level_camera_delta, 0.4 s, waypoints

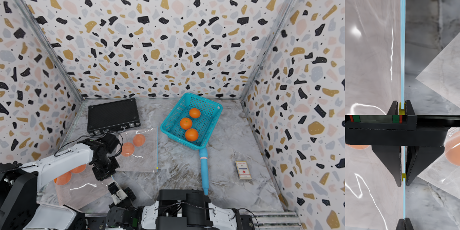R -238 762 198, -57 32 76, 80 -1 60, 1. L -278 758 253, 1 100 -6, 80 3 60, 5. Camera 792, 2 77 64, 100 -2 0

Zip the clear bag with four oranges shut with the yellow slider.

R500500500500500500499 L518498470492500492495
